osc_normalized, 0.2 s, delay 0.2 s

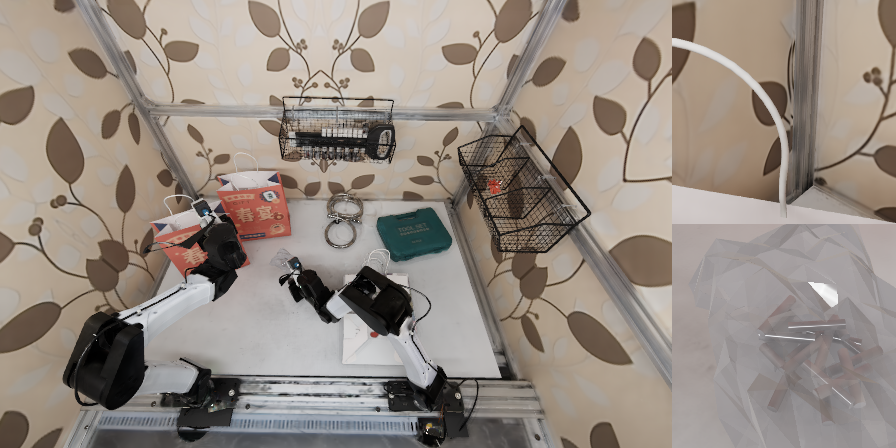R 358 88 12, 70 56 -45, 63 -78 0, 38. L 388 316 295, 76 65 -1, 65 -76 1, 3. Camera -118 -60 891, 63 0 -77, 1 -100 0

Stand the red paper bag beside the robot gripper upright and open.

[0.009, -0.003, 0.006, -0.004, -0.003, -0.009, 0.59, 0.000, 0.000, 0.000, 0.000, 0.000, 0.000, 0.99]
